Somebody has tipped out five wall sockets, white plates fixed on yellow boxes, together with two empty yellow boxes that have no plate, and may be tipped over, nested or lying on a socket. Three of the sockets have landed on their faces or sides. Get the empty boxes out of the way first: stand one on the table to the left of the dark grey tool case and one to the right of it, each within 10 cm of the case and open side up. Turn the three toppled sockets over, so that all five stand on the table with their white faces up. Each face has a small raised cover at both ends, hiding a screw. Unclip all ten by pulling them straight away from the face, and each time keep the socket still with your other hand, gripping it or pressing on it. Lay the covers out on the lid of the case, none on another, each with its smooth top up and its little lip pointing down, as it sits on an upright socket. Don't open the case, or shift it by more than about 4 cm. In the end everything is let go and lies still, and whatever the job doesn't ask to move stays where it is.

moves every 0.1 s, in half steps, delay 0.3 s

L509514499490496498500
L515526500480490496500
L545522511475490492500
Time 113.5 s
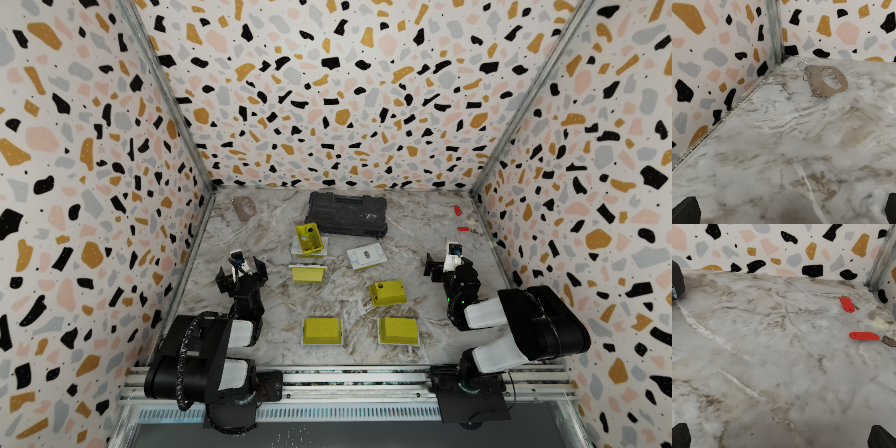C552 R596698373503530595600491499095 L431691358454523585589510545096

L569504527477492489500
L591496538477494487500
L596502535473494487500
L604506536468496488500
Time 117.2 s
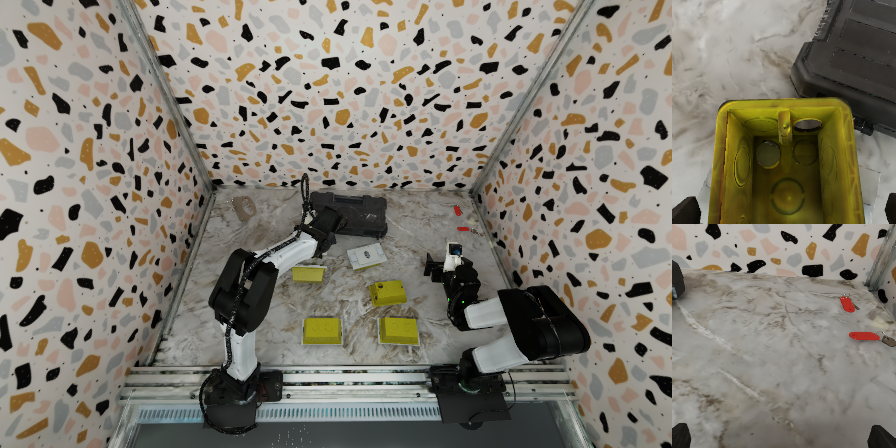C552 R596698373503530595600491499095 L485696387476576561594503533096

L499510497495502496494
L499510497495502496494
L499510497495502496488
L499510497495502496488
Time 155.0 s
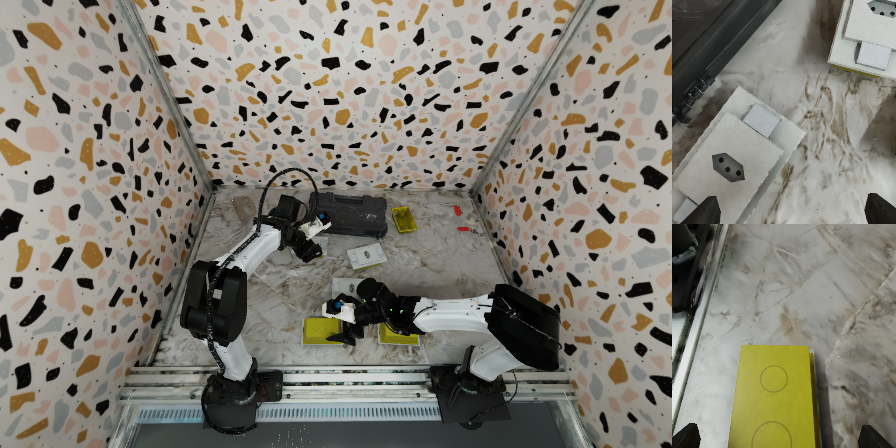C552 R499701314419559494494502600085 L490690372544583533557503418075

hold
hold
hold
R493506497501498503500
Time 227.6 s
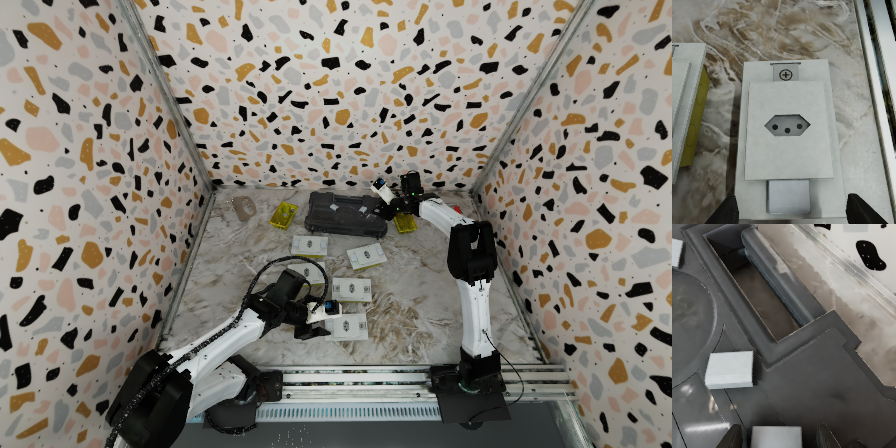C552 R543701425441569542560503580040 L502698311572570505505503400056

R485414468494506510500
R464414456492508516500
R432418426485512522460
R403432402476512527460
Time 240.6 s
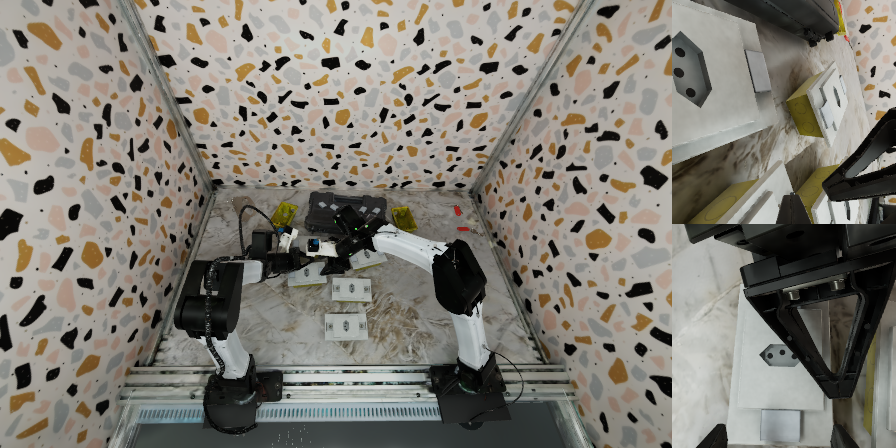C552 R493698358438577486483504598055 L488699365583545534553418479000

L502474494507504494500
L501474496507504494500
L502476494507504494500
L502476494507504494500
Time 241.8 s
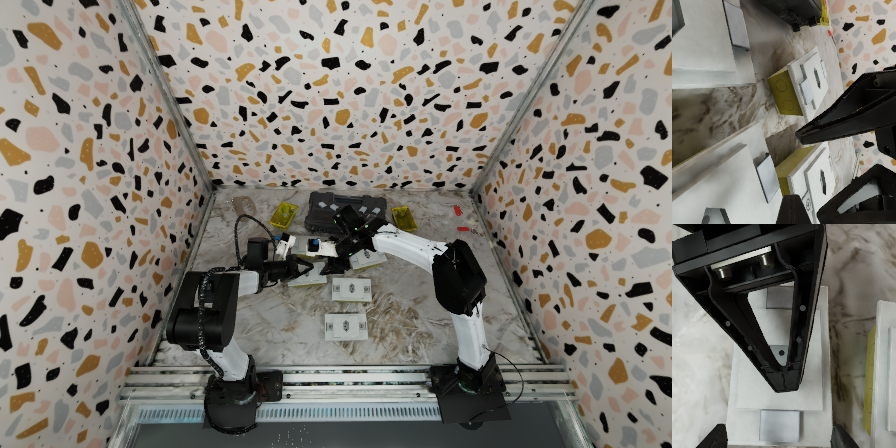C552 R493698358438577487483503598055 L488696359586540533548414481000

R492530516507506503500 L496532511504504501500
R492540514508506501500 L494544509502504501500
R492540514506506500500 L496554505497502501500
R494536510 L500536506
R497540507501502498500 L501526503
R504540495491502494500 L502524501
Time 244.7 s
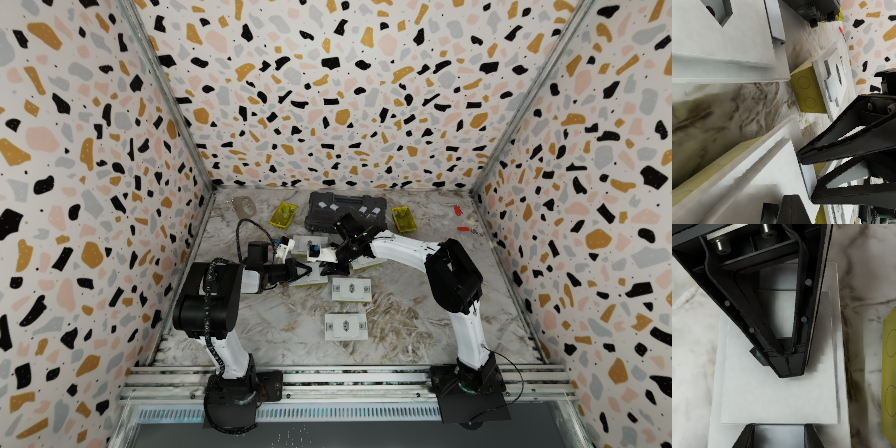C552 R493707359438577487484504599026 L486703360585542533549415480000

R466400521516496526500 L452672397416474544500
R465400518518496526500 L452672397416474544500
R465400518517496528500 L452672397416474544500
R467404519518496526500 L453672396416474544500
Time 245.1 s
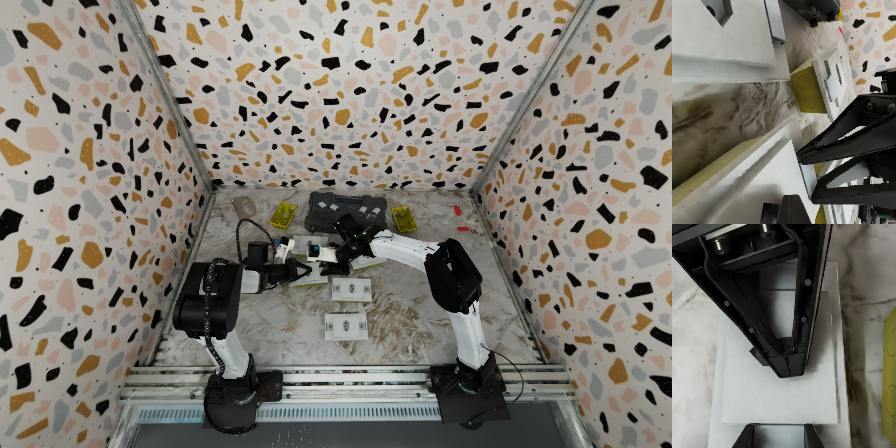C552 R493707359438578487485504599026 L486703360585542533549415480000

R467406519518496526500 L452672397416474544500
R473422515517496524500 L452672397416474544500
R499486502504500506500 L452672397416474544500
R514550492492502488500 L452672397416474544500
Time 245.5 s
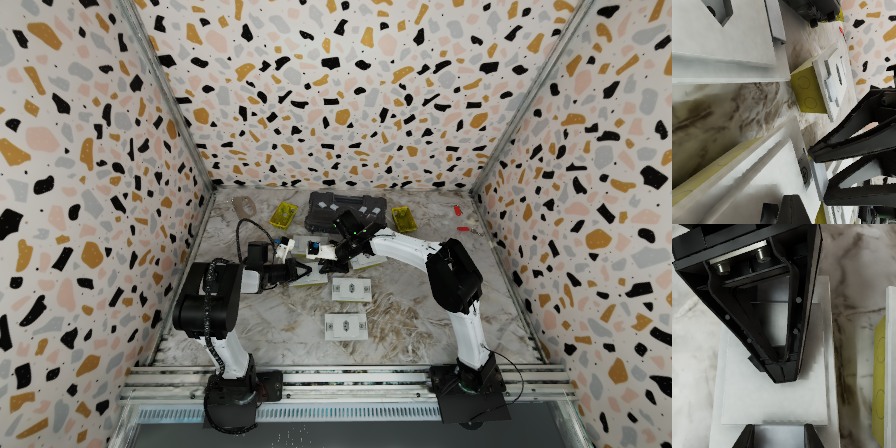C552 R490700360434574489484501599026 L486703360585542533549415481000

R519576490486504482500 L452672397416474544500
R518572492488504482500 L452672397416474544500
R517564494489504483500 L452672397416474544500
R514544497492502486500 L452672397416474544500
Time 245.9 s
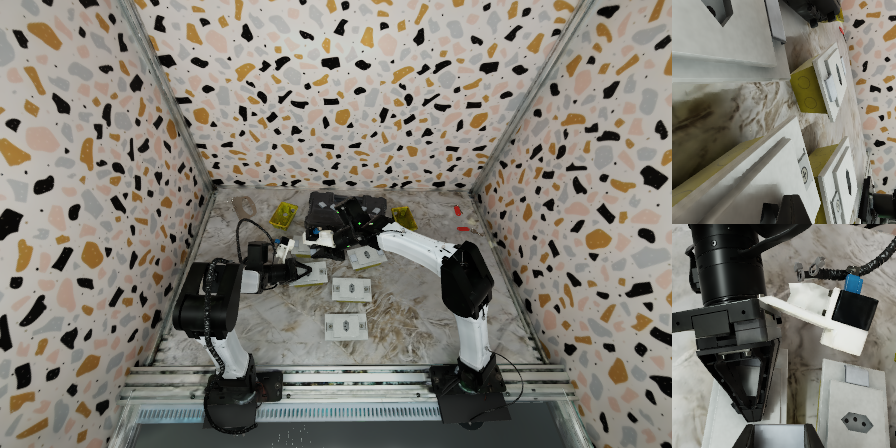C552 R486685363425565494482489598026 L486703360585542533549415481000

R508518501497502492500 L452672397416474544500
L452672397416474544500
R499494502 L452672397416474544500
R497492503 L452672397416474544500
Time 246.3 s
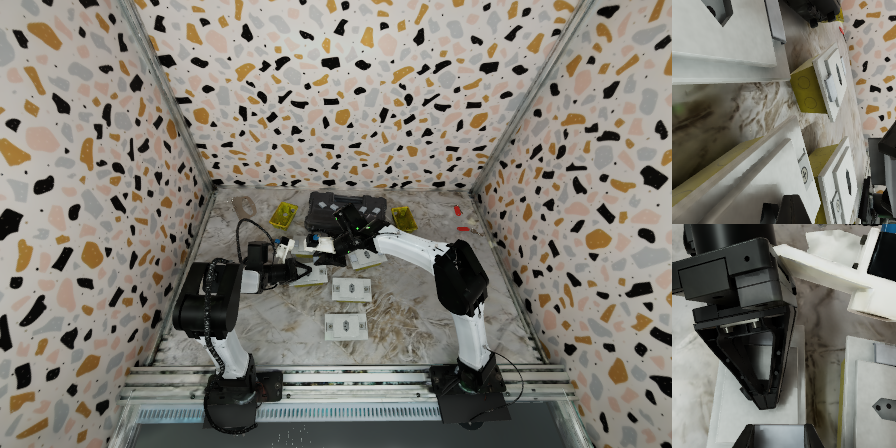C552 R488694361429570490483496598026 L486703360585542533549415481000

R497492503 L452672397416474544500
R497490503 L452672397416474544500
R497490503 L452672397416474544500
R497490503 L452672397416474544500
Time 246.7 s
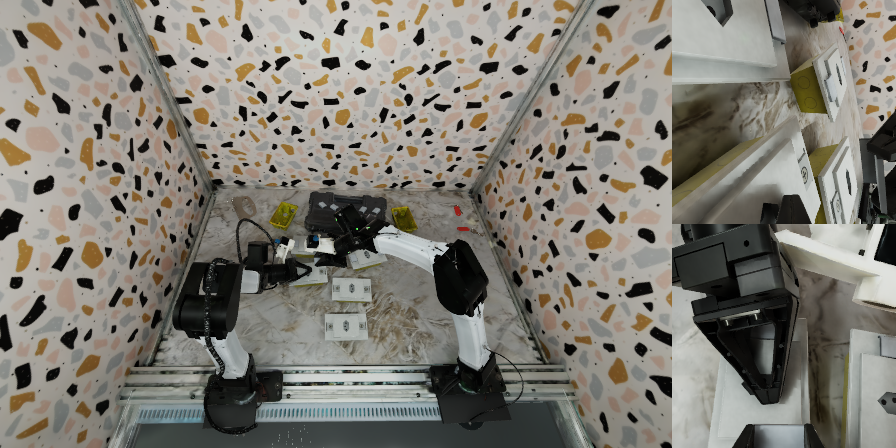C552 R489695361430571490483497598026 L486703360585542533549415481000

R497492503 L452672397416474544500
R497494501 L453672396416474544500
L452672397416474544500
L452672397416474544500
L452672397416474544500
R514504518499508497500 L465624424438482532500
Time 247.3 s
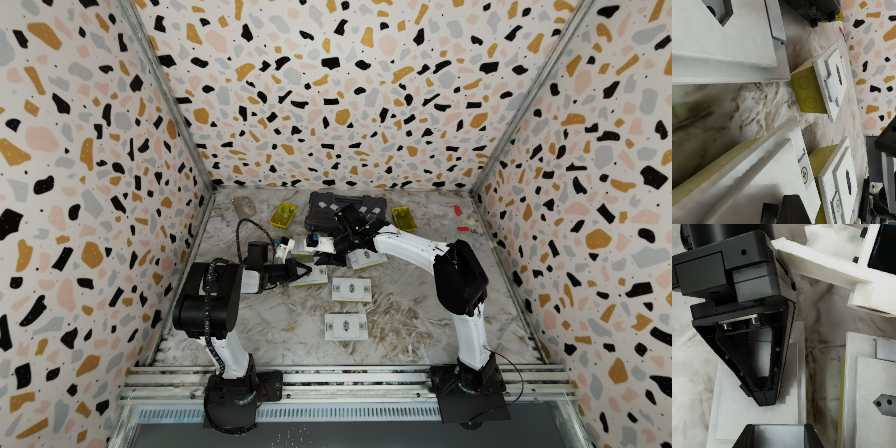C552 R488694361430571491483496598026 L486703360585542533549415481000

R528510537497518492500 L481576450460490519500
R554510575493532491500 L495532479483498506500
R577510610490546487500 L509490504503506493500
R595512636485556488500 L505480498500506494500
R602518641484560487500 L501468492497508497500
R603520637482558486500 L492462486507516505500
R601520632482558486500 L487458484517522511500
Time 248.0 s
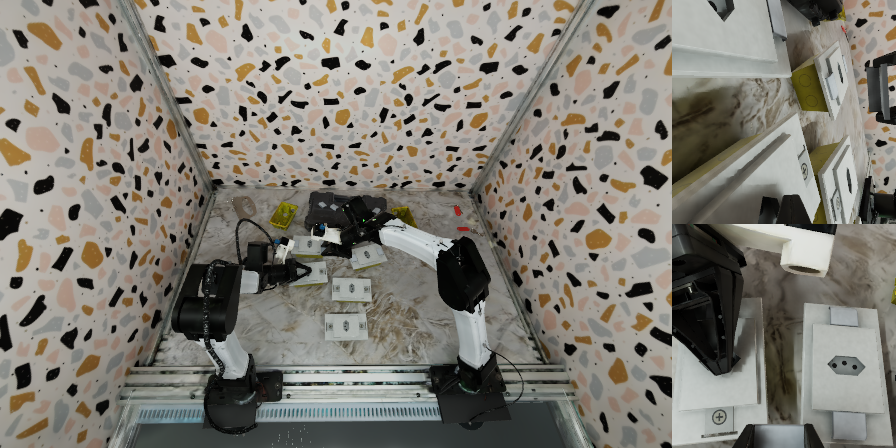C552 R496693373431573500497497600026 L486703359585542532550415481000

R594518623484554487500 L482472480528534517500
R589516612485550490500 L480490473532542523500
R567516591490540494500 L476502473540548531540
R550516575495530496500 L473510470543552534540
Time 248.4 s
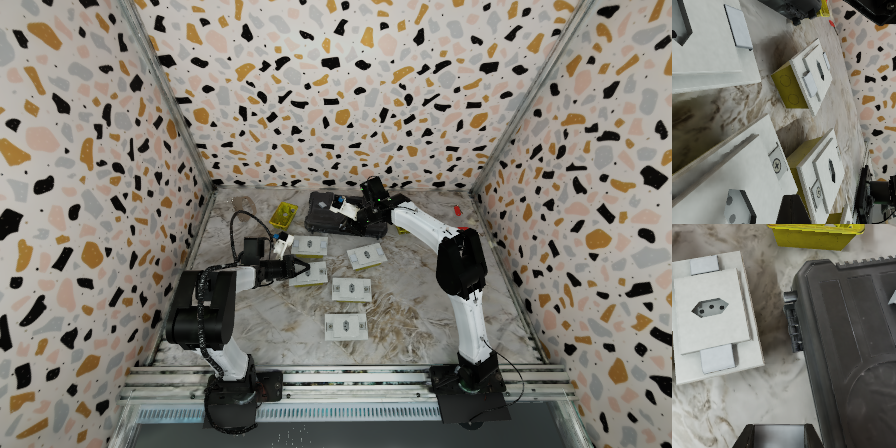C552 R511693398437576517526501596026 L485696359586542530550418472000

R526536549498520499500 L469520471546556537540
R510552534502512501500 L464528471548560542517
R505562515500506500500 L461532474553564545510
R504566506498504499500 L458532475555568547500
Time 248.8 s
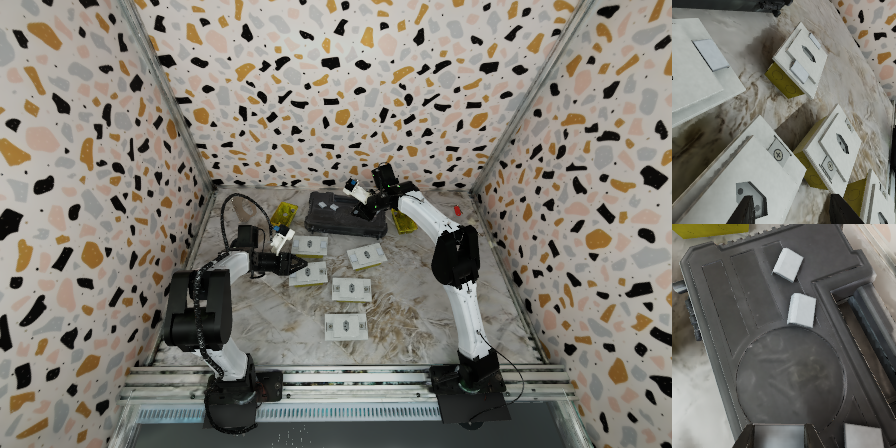C552 R521693414442577527544501590026 L481691358585548523551437442043

R503546503 L457536477555568547500
R501522503499502502500 L458540481552566544500
R500510506499502504515 L464542482541556538500
R500508504499502502515 L467542485533546532500
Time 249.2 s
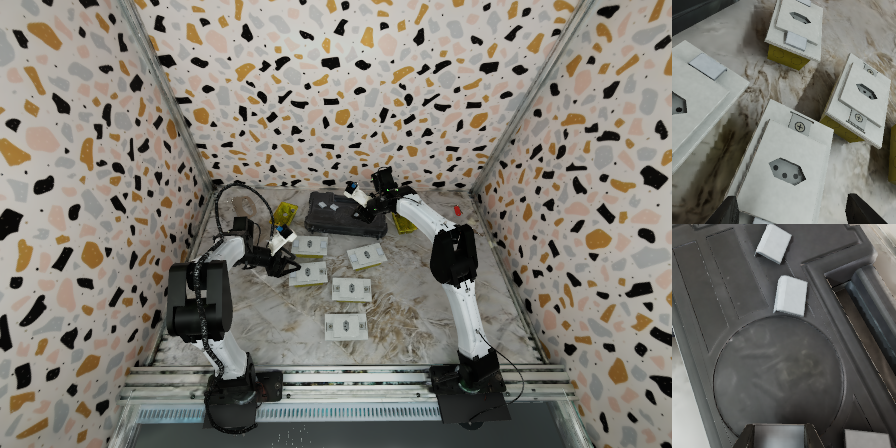C552 R522700415444578527546502589026 L475692357579559517540471413056

R500508504499502502510 L481530484518530520500
R500510504 L491520484509520510500
R506490496497502501500 L497516486498510506500
R513470490494504500500 L497514486492506503500
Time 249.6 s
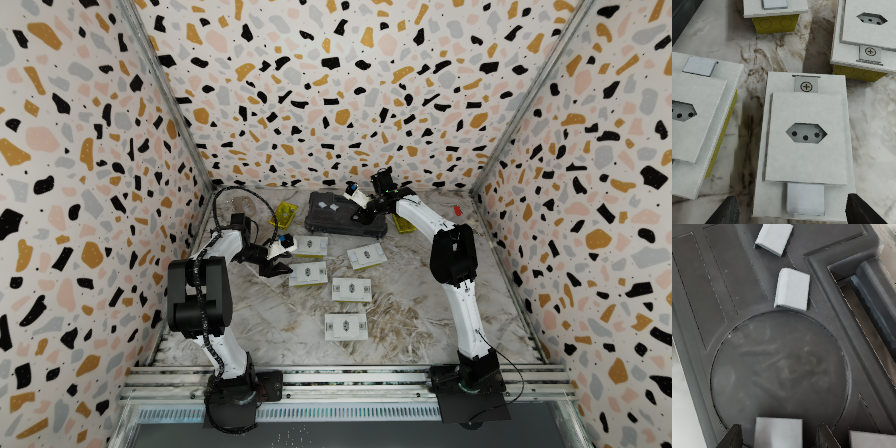C552 R522701415444578527546503589040 L470695357572567515518502402056

R508446486495504502500 L497514486490502503500
R501420486495504507500 L497514486489500502500
R473426475496504516500 L496514488489500502500
R449434461495506524500 L498514489489500502500
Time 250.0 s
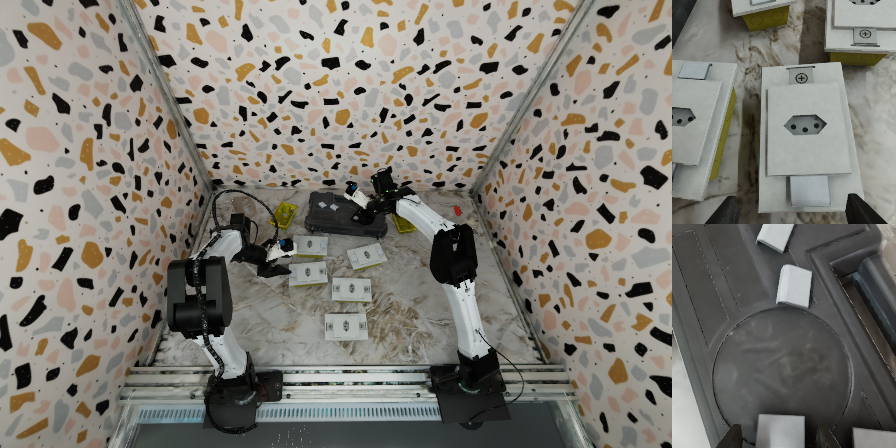C552 R522700414444579526546504589040 L470696357572568515512509401056

R420452426486506531460 L498514489489500502500
R392460398481506538460 L498512493490500503500
R370460378478506541482 L500510496493500502500
R366456377477506543500
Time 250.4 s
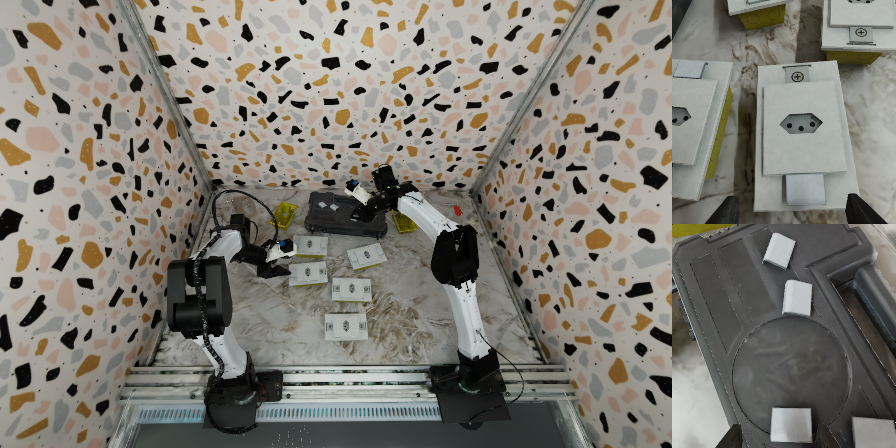C552 R521696411442578524549510586029 L470696356572568513512507401056

R370452382477508543500
R377454385474510544500
R383458383473510541500
R383460381473508541500
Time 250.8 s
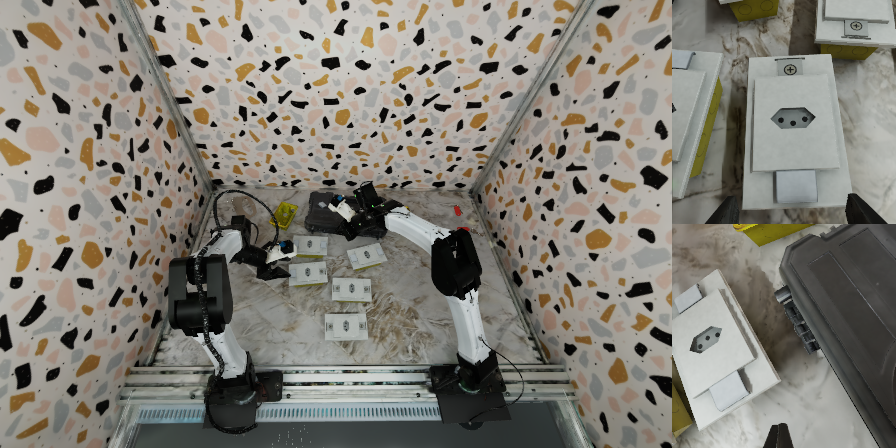C552 R503699391433573513549530582000 L469698355571570511512504401056

R396458393477506536500
R409458404482504534500
R439462435489504523500
R463468458493504517500
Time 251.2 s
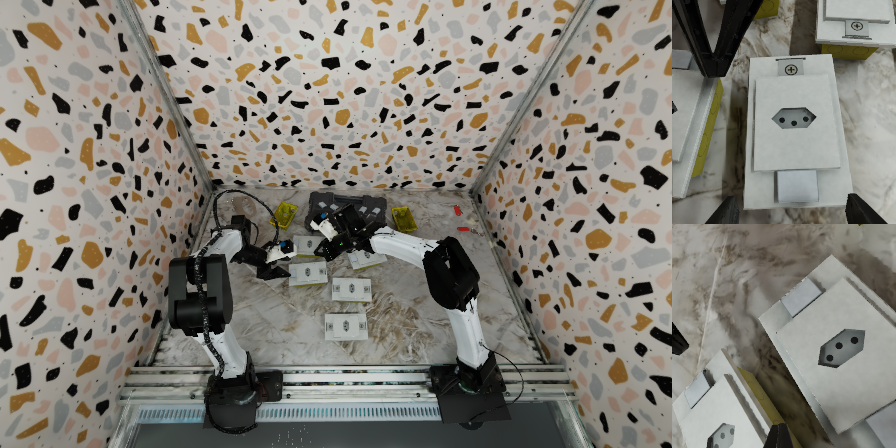C552 R485701370425566503546549574000 L469697355571570511512504401056

R481464482501504513500
R490464492505502510500
R494462500506502511500
R493460502507500509500
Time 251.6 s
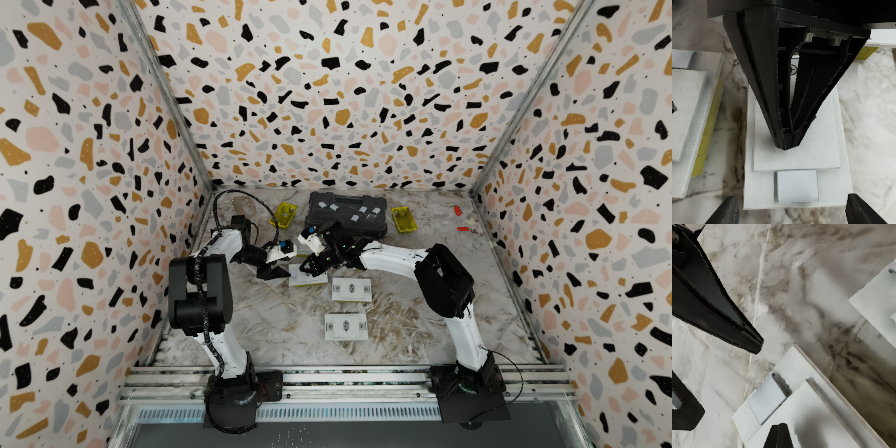C552 R476703358421561498544559568000 L469697355571570511512504401056

R495460502507500509500
R496460500507500509500
R496462500507500509500
R496470500506500507500
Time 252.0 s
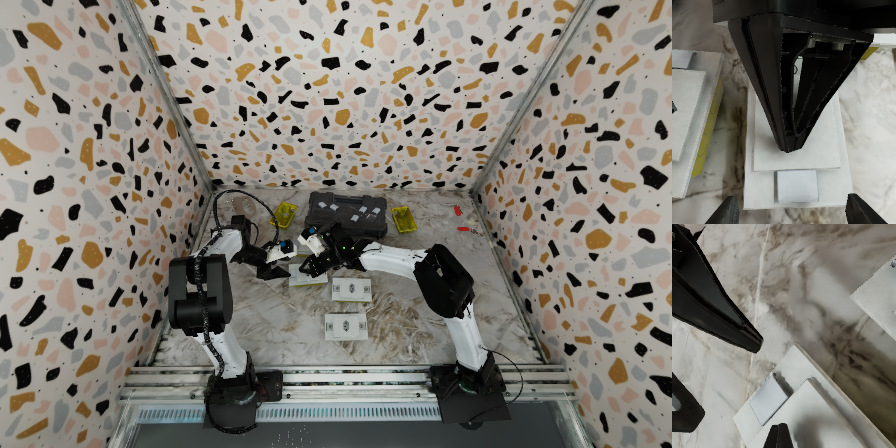C552 R476703358421561498544560567000 L469697355571570511512504401056

R496486500
R499504497
R501510498
R501510496
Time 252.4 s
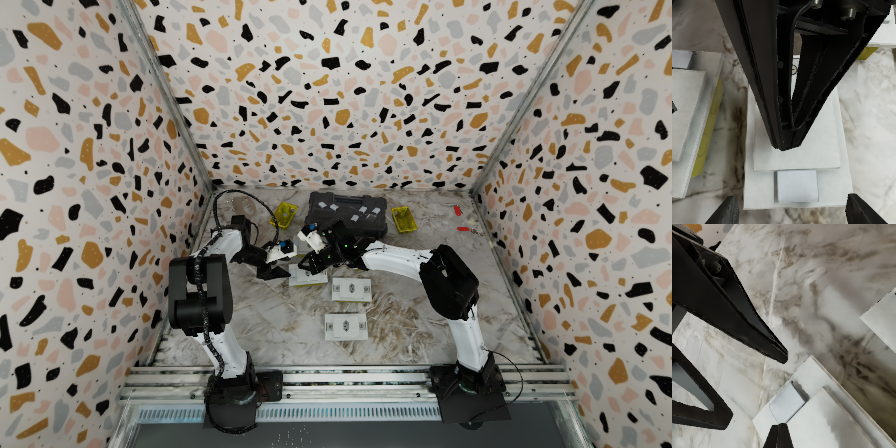C552 R475697358418558500542559569000 L469697355571570511512504401056

R501510498
R501510498
R501508498
R502508501
R502508501
R502508501
R502508501
R502508501
R502508501
R500508500
R500508500
R502508501
R503508499
R502526501500498500500 L507504505504498500500
R504544501500496500500 L513510510508496501500
R506554502 L517518507508496501500
R506554502500496500500 L522520498
R500528500 L517526496504500500500
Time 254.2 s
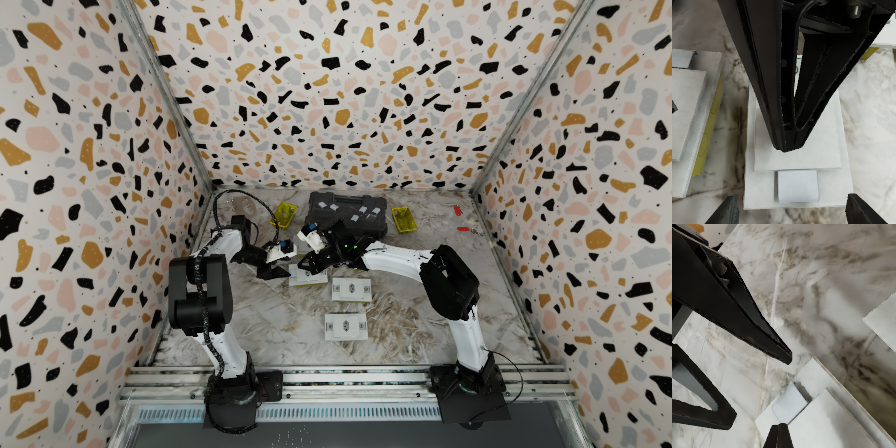C552 R475698358418558500542559569000 L469698355571570512512504401056

R494506500504496506500 L510532497502500501500
R496512500502498505500 L504532495
R497516501 L505534493
R530558484492500486500 L501530487495500502500
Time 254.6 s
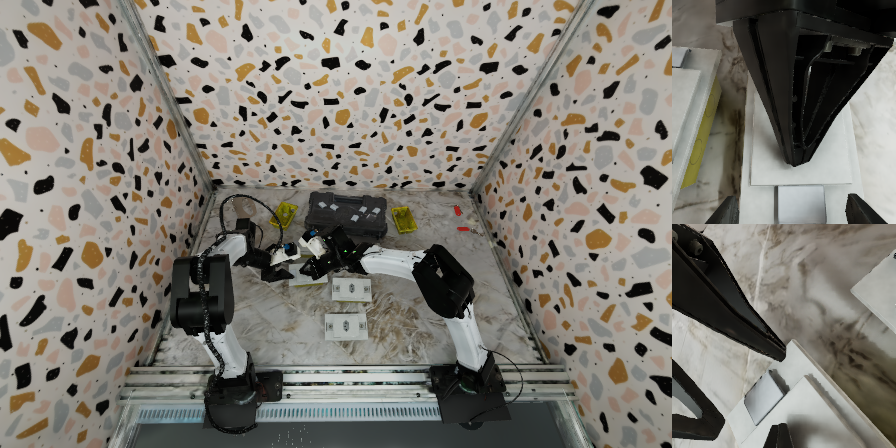C552 R476705357419559499543559568000 L472702355571569513513505401056

R561600466481504467500 L496526483492500503500
R591640450468506449500 L497518486492500503500
R620680429459508430500 L497516486494500504500
R648718414448510413500 L497516486494500504500
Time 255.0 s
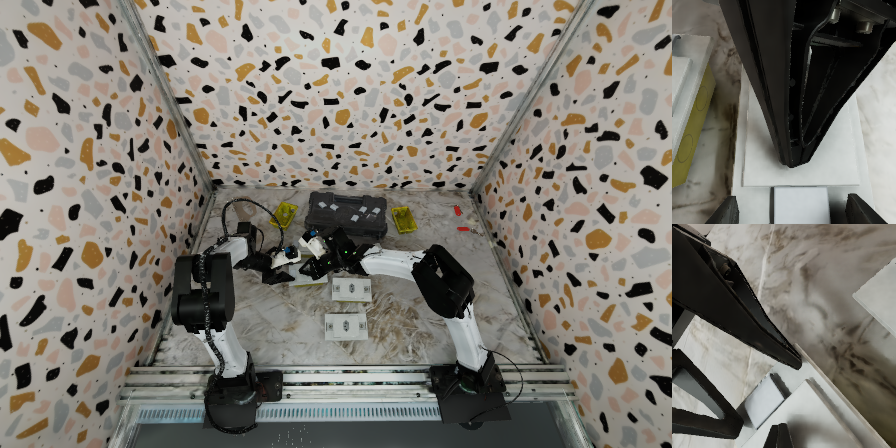C552 R476705358418557500541559569000 L472705355571569513514505401056

R676756395438512396500 L497516486494500504500
R674750396439512399500 L497516486494500504500
R673748398439512399500 L497516486494500504500
R673748398439512399500 L497516486494500504464
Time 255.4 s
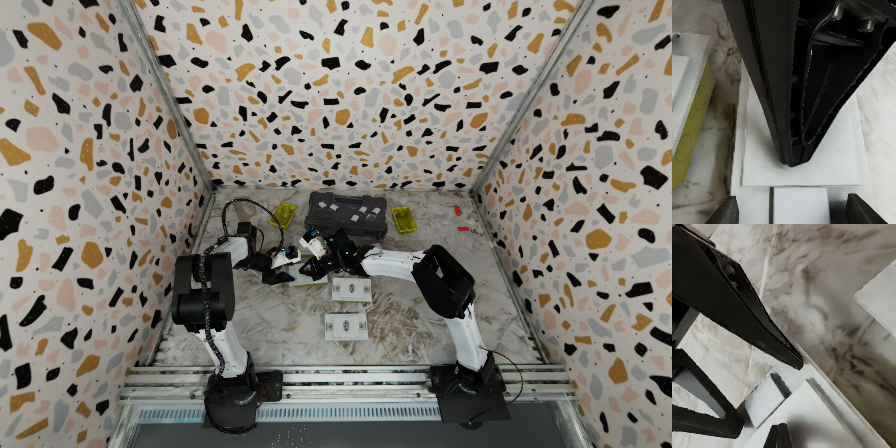C552 R476705358417556500540559570000 L472705355571569513514505401056

R673748398439512399500 L497516486494502504465
R673748398439512399500 L494516493498502506480
R673748398440512401500 L496514494498502506495
R673746398440512401500 L496514494496502505495
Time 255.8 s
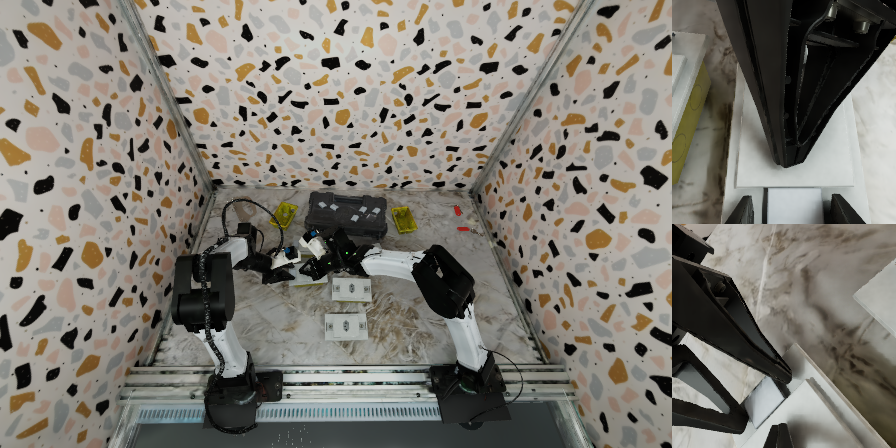C552 R476705358418557500541559570000 L472705354571569512514503401033

R673748398440512401500 L496514494496500505495
R673748398440512401500 L504492495499502497505
R673748398440512401500 L513470499504502491500
R673748398440512401500 L516452504506502485500
R673748398440512401500 L520432510512502481500
R673748398440512401500 L516432515513502484500
R673748398440512401500 L510432519514500486500
R673748398440512401500 L512432518514500486500
R673748398440512401500 L512432518512500485500
R673748398440512401500 L512432518512502485500
R673748398440512401500 L512432518514500486500
R673748398440512401500 L512432518512500485500
R671748397440512401500 L515432517512502485500
R671746397440512401500 L512434518514502486500
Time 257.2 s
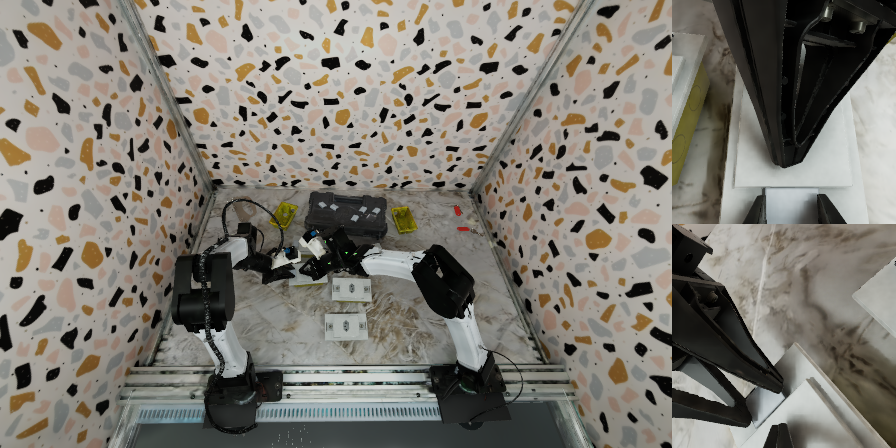C552 R476705358418557500541559570000 L472705354571569512514503401026

R673748398440512401500 L514446514514502486500
R673748398440512401500 L508486501506500491500
R673748398440512401500 L504516495
R671748397440512401500 L500524496
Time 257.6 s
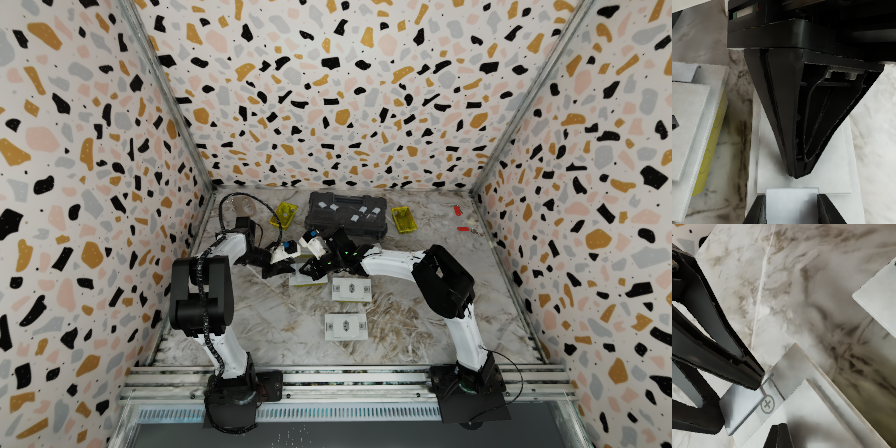C552 R476705358418557500541559570000 L473697357574566515513508401026

R673748398440512401500 L499522497
R673746398440512401500 L498520499
R673748398440512401500 L497516501
R671748397440512401500 L497512501
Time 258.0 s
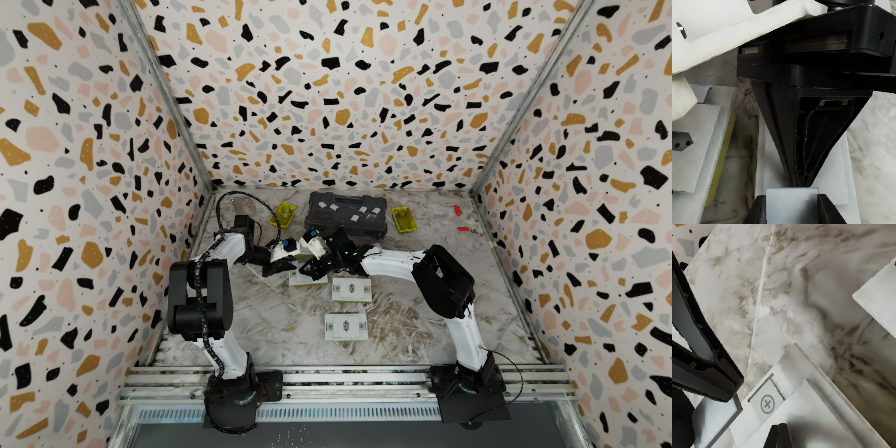C552 R476705358418557500541559570000 L474695356576563516513509401026

R673748398440512401500 L497506501
R673748398440512401500 L497504501
R673748398440512401500
R673748398440512401500
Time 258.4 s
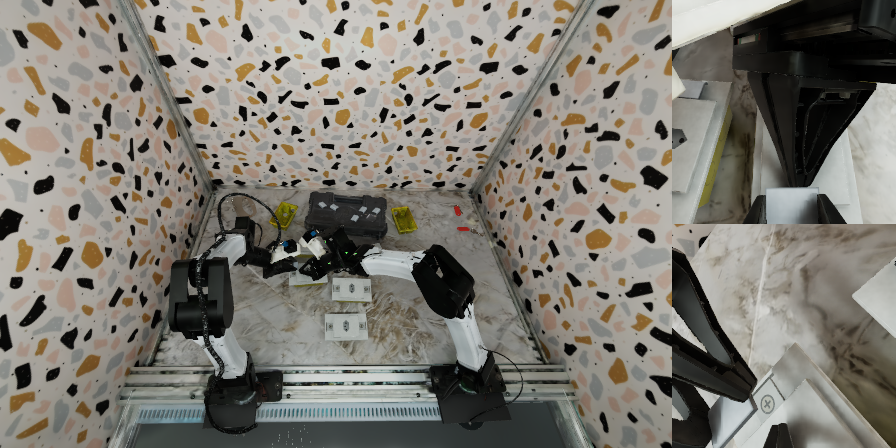C552 R476705358418557500541559570000 L474696356576563515513508401026

R645700415450510418500
R617654432461506435500
R586612450470504452500 L481504499495502502500
R555568470480502469500 L464506499490504505500
R521530489488500487500 L446498522491498505500
R491488507499496504500 L439484545496494505500
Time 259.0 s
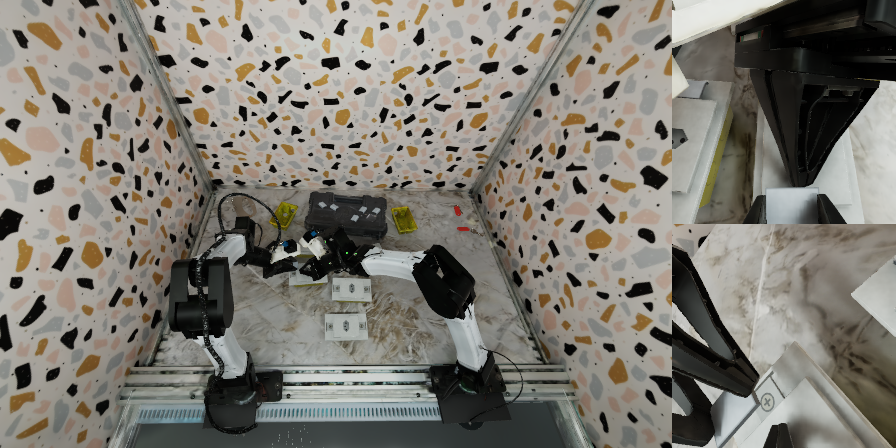C552 R476705357418557500541559570000 L474697356576563515513508401026

R500472506 L463470572500488504500
R505452504498496499500 L489464588502482505500
R520446497 L534454599500474504500
R532438495499494502500 L567446608499466504500
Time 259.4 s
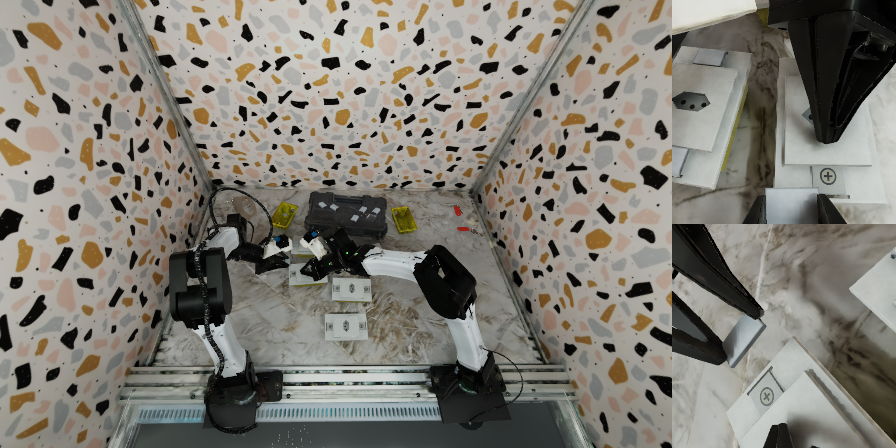C552 R477705357419558500542558569000 L466697362575565516517505402026

R556430498502494505500 L595448619499462504500
R575426501503496508500 L602454630499458502500
R572438502503498508500 L599464636499456504500
R556448505504498506500 L599472637499454504500
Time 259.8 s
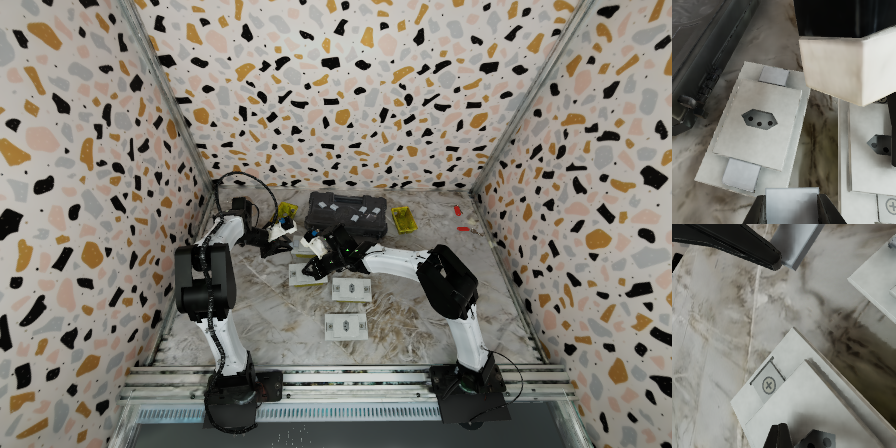C552 R479703357421561498543559568000 L472692375571567523527504404026

R528462500504496506500 L599478636501454503500
R510472495504494506500 L601482632504456501500
R505476493504494506500 L596492623506460502500
R502474494504494506500 L590498617508466501500
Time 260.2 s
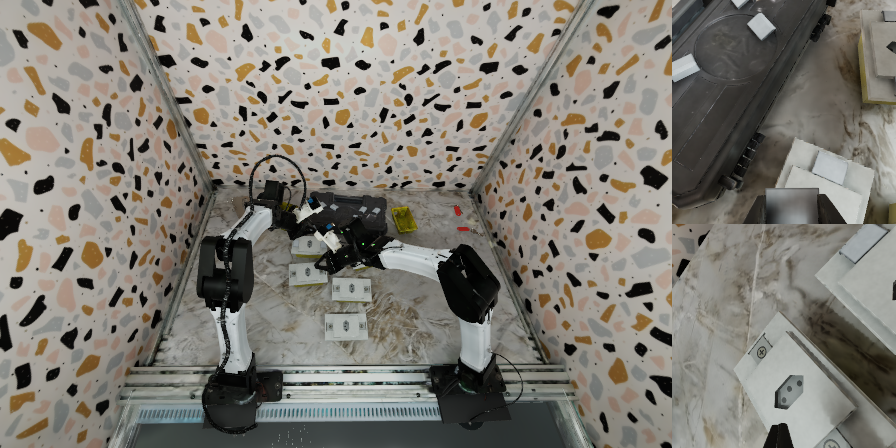C552 R489697359420560500544559568000 L490690392565569530541501409026

R502472494504496506500 L571500599513474501500
R501472496502496507500 L555496584515480500500
R501472496502496507500 L533506558516486498500
R501472496503496508500 L520516542516492498500
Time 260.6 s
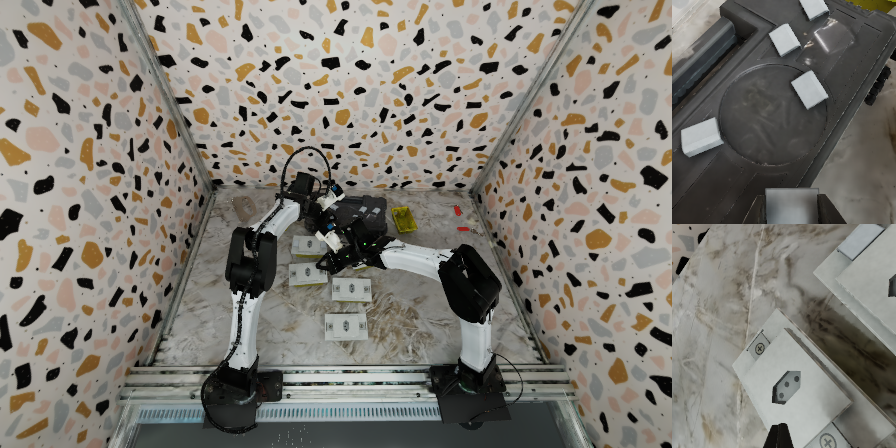C552 R490698358420560500544559568000 L507694407559572537554500416026

R503472497504496506500 L511518526513496499500
R502476501504498506500 L506524517511496500500
R501484503 L508508514509498499500
R501496503 L506496511507498498500
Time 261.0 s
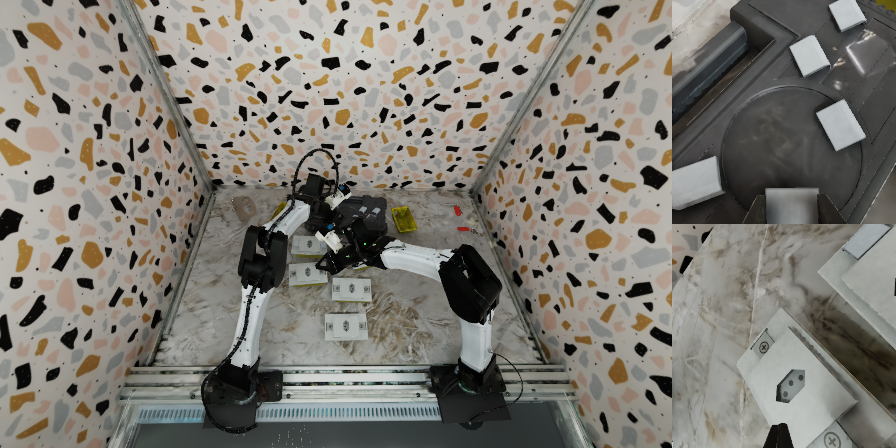C552 R490697358419559499542559568000 L511700413557572540558500418026

L504496506504498500514
L504496506504498500514
L504496506504498500510
L505488509506498500500
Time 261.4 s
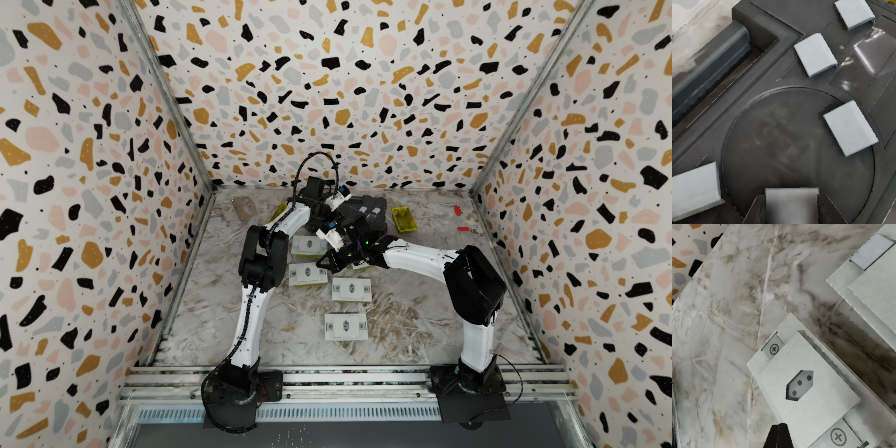C552 R490694358418558499541559569000 L512701414557570542558502418028

L505490510506498500500
L505490510506498500500
L505490510506500500500
L505490509
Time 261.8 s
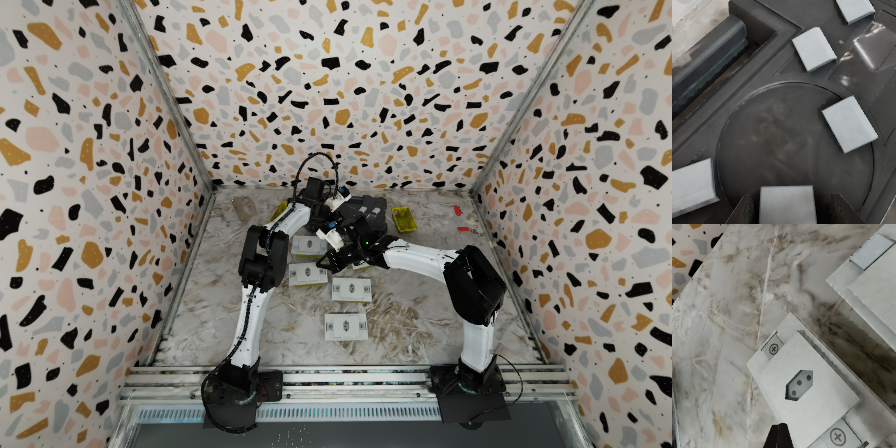C552 R490694358418557499541559570000 L512702413557571541558501419040

L500472500502500501500
L495456491499500502500
R510508506509488493500 L488430487498504499500
R521514512521474489500 L482402485500506496500
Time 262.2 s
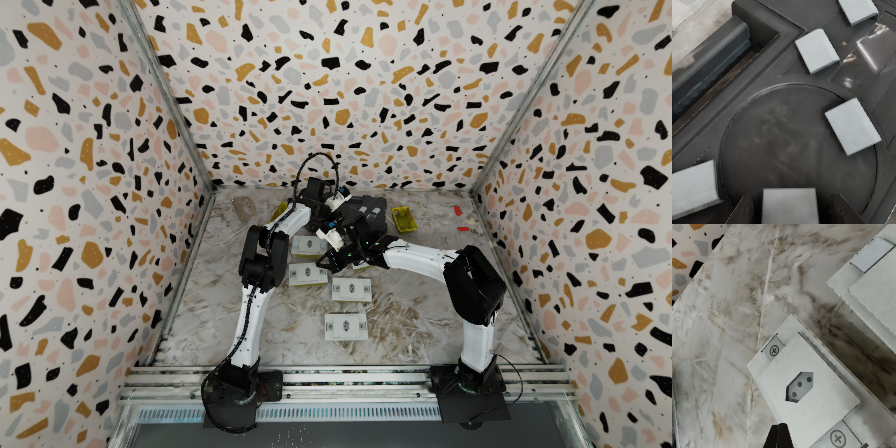C552 R490694358418557499540559570000 L512702414557571542559502419040

R540516535538458485500 L458394486503506493500
R550518554550444483500 L439394487506506490500
R558526572557438480540 L425400488506496479500
R564536577558434478540 L427412484502490468500
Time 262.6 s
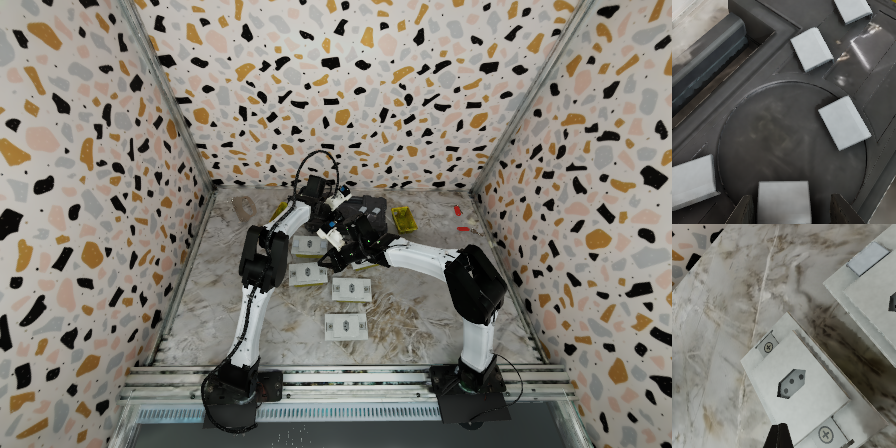C552 R492693360419558498537553576000 L511700412556573540558499419040

R557538568552440477540 L449444454488482454500
R549534560542448480517 L473456438480478443500
R526536544531462482510 L479468417470474434461
R505540536520474482500 L478466414469472432461
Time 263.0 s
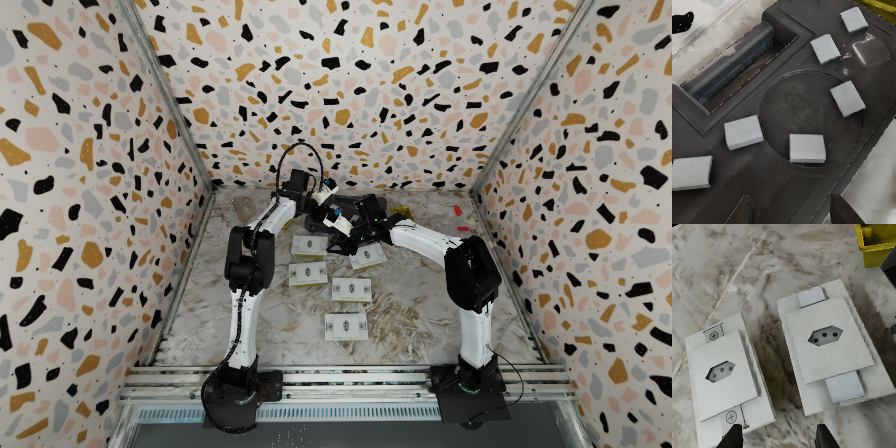C552 R500692376423564500518523596043 L500692411559569542562494422040

R467544519511486487500 L473466421471474437482
R442544512506494491500 L471468426475476443500
R440546489494494493500 L477474444483484461500
R440540477489492496500 L481484454487488473500
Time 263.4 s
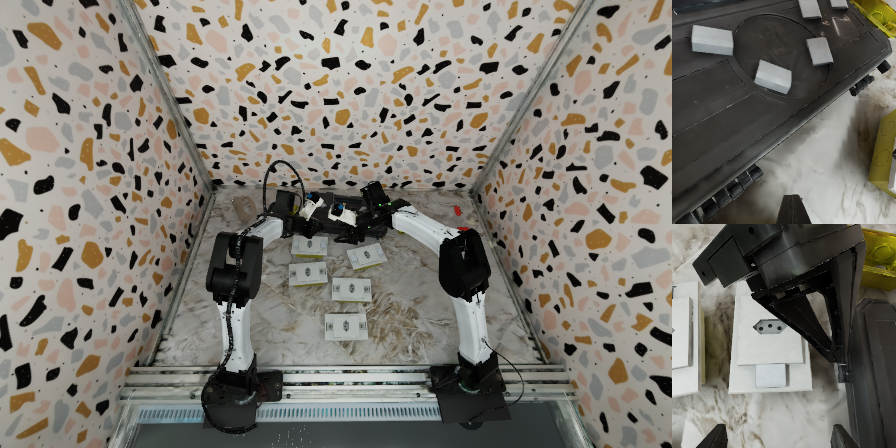C552 R504692387426567502503500600056 L495698395569561538568461438000

R465532480488496497500 L491472479498496484500
R485528488486500497500 L495466491503498488500
R493526491487502495500 L497460501507502492500
R495526491487502495500 L496460500507502492500
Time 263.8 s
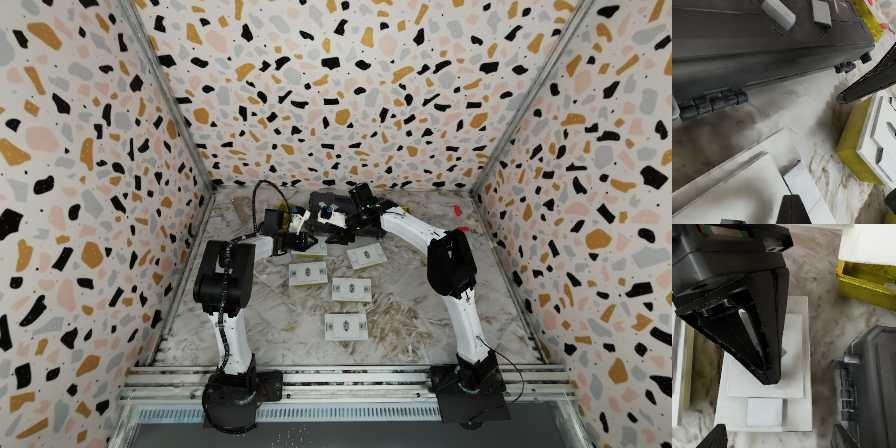C552 R496695387427568500498497600056 L491701385574556538567442454000

R495526491487502495500 L496462499507502494500
R495528490487502495500 L496462499507502494500
R496528488487502495500 L496468499507502494500
R497520486491500496500 L499482497
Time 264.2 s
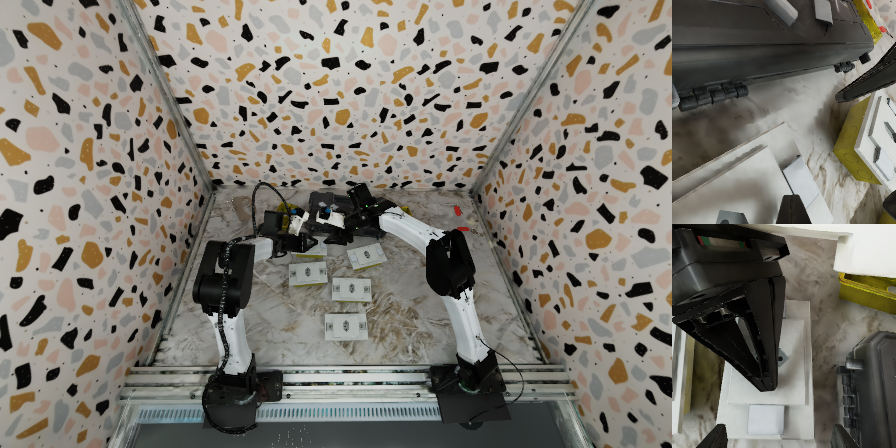C552 R495695387427568500498497600056 L491701385575555538566440455000

R497508490
R498498495 L500504496
L499506497
L500504500
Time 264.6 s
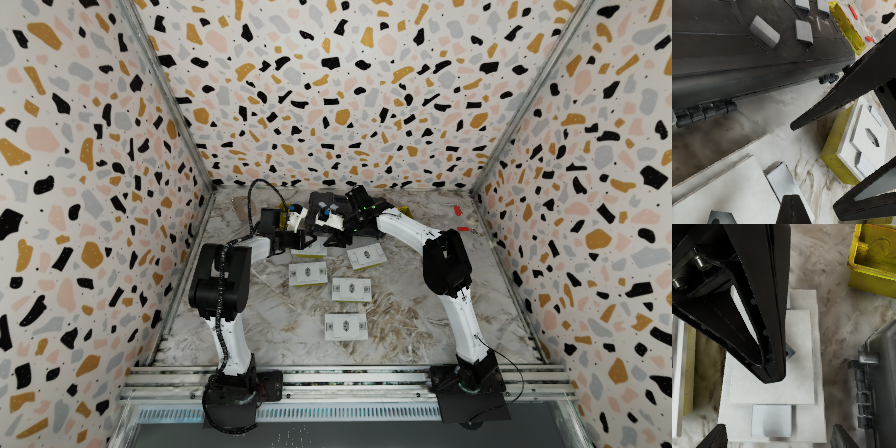C552 R495699386428569497499502600056 L490696385576551539564440452000

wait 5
R494514500 L498520506
R489530500 L496540509502500501500
R488540497 L495552507499500502500
R491552496 L496566500
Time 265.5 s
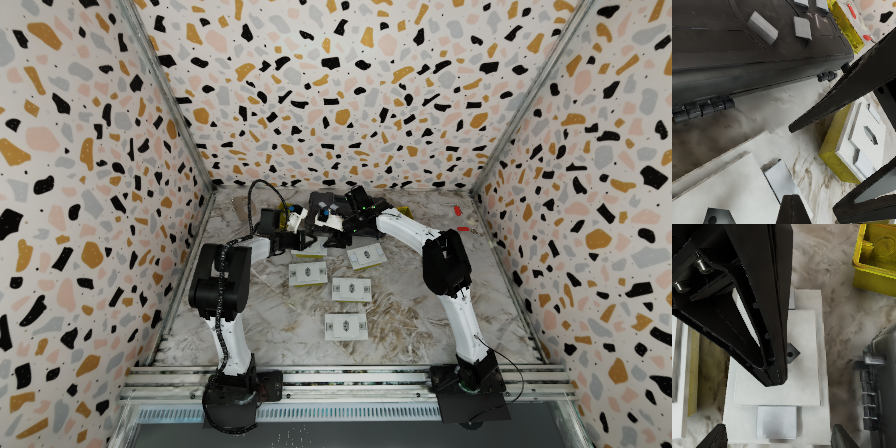C552 R495699386428569497498503600056 L490696385577551539564440452000

R496558494 L497552497
R499554497497502497500 L498534499
R503548499496502494500 L499526502
R507546498497504492500 L497530501
